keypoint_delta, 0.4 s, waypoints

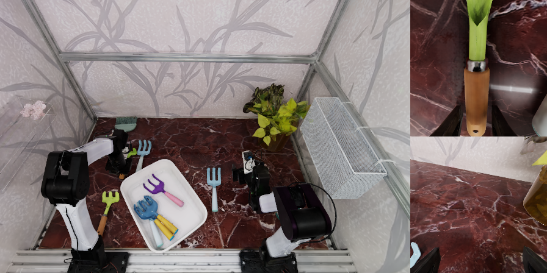R 186 802 513, -16 36 92, 97 -11 21, 94. L -379 865 499, -13 99 5, 99 13 0, 35. Camera 884, 1 77 64, 100 -1 0

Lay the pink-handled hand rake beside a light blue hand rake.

R500500500 L504416497505501502496500501
